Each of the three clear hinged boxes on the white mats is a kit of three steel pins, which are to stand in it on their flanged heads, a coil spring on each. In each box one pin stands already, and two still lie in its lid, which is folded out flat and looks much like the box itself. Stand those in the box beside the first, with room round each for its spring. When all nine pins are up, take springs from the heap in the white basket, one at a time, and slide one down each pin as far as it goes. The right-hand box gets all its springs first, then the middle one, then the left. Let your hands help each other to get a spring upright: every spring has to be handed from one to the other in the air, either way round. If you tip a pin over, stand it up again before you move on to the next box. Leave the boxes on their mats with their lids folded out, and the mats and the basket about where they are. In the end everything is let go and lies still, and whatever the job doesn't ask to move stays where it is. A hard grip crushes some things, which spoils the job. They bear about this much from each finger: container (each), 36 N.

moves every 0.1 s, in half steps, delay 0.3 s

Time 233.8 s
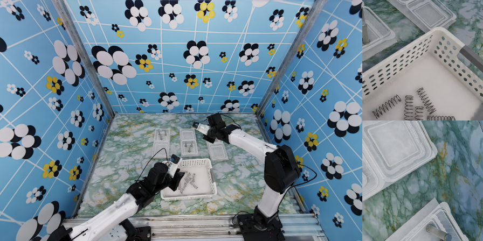C548 R542685389484578560541450576016 L503679324561558554576477440030

R526512515503504486490 L481514482480480509500
R523512514502504488490 L483510486483482507500
R524514516500504491490 L487508484483484507500
R525514518501504493490 L487506484485484506500
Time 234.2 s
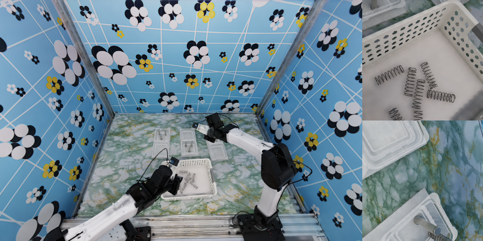C548 R544686391491578561537445575016 L500682320552568552583475450030

R522510516502504495490 L488504488487486506500
R516506513 L491504493491490504500
R511504510 L490504498494492502500
R510506509 L496502500496494502500
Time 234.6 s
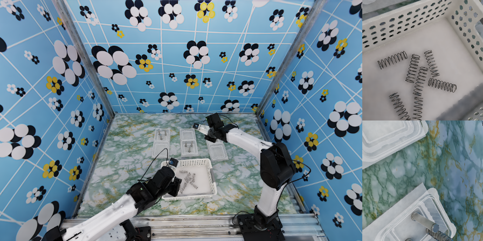C548 R546688392493579561536445575016 L499683318548572550586474455030

R510506509
R510506509
R509506507
R506504504
